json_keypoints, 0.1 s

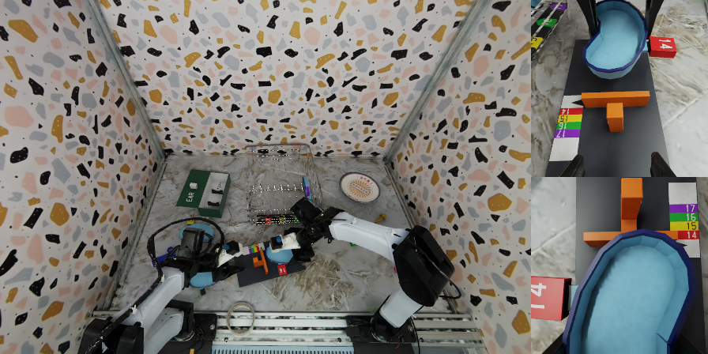R 210 -22 75, -13 48 -87, 97 26 0, 68. L 175 144 89, 21 -83 -52, -97 -25 1, 46. Camera -110 67 870, 64 -1 -77, 1 -100 2
{"right": {"points": [226.2, -79.4, 178.6, 168.0, -32.8, 74.8, 252.8, -10.3, 74.4]}, "left": {"points": [148.9, 243.4, 150.6, 142.7, 135.4, 89.0, 206.4, 152.1, 88.6]}}

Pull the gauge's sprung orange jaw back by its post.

{"right": {"points": [226.1, -79.3, 178.6, 173.8, -31.1, 74.9, 246.7, -11.7, 74.6]}, "left": {"points": [149.0, 243.4, 150.6, 142.1, 135.3, 89.0, 206.8, 152.2, 88.4]}}
